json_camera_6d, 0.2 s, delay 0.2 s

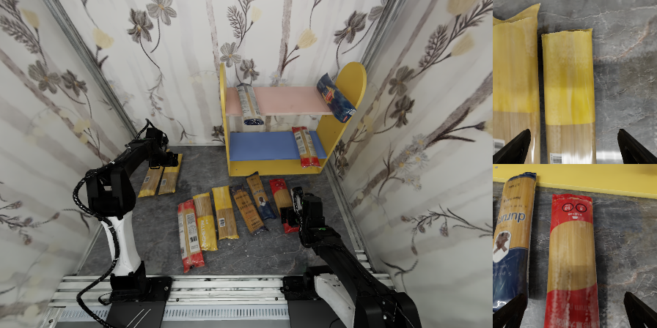R 200 194 775, -14 -12 98, 98 -13 13, 94. L -406 -1 919, -3 29 96, 100 -2 4, 88. Camera 800, 1 -64 -77
{"right": {"position": [0.200, 0.194, 0.775], "rotation": [-0.117, -0.984, -0.135, 0.983, -0.135, 0.127], "gripper": 0.094}, "left": {"position": [-0.406, -0.001, 0.919], "rotation": [-0.031, -0.958, 0.285, 0.999, -0.020, 0.041], "gripper": 0.088}}

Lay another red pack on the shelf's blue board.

{"right": {"position": [0.199, 0.194, 0.775], "rotation": [-0.117, -0.984, -0.134, 0.983, -0.134, 0.126], "gripper": 0.095}, "left": {"position": [-0.405, -0.002, 0.919], "rotation": [-0.025, -0.960, 0.280, 0.999, -0.016, 0.033], "gripper": 0.087}}
